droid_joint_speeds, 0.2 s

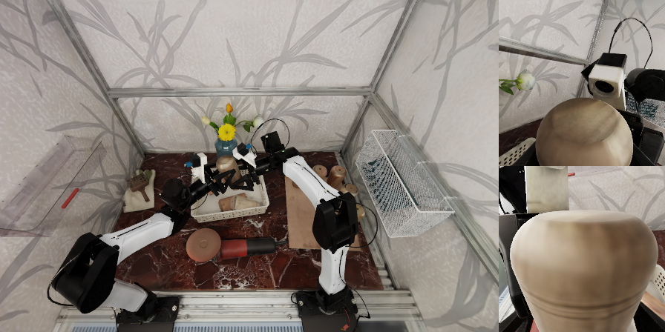R joints 21 113 103 -44 -70 -41, 362 5 285, -15 95 -27, 98 11 -18, 94. L joints -29 88 47 53 24 -22, 366 22 328, 58 -79 19, -80 -52 28, 68. Camera -91 -45 878, 64 -1 -76, -4 -100 -1

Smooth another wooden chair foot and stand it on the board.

[0.01, -0.01, 0.01, 0.00, 0.01, 0.01, 0.04, 0.00, 0.00, 0.00, 0.00, 0.00, 0.00, 0.72]
